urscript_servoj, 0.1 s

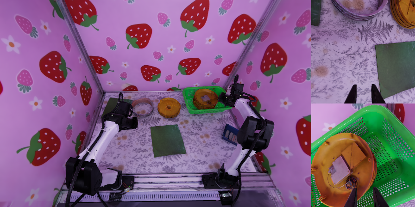R joints -14 109 90 -29 -9 17, 509 -418 169, 69 -3 -72, -36 -88 -30, 23. L joints -13 75 63 -51 9 -18, 298 208 163, 39 -26 -88, -2 -96 28, 20. Camera -118 77 874, 64 -1 -77, -1 -100 0
servoj([-0.2446, 1.8993, 1.5748, -0.5095, -0.1622, 0.2927]) # right
rq_move(193) # right
servoj([-0.2250, 1.3144, 1.1020, -0.8968, 0.1575, -0.3069]) # left
rq_move(199) # left

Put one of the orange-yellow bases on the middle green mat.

servoj([-0.2611, 2.0090, 1.7823, -0.7600, -0.2046, 0.3350]) # right
rq_move(196) # right
servoj([-0.2579, 1.3784, 1.2637, -1.1599, 0.2050, -0.3261]) # left
rq_move(201) # left
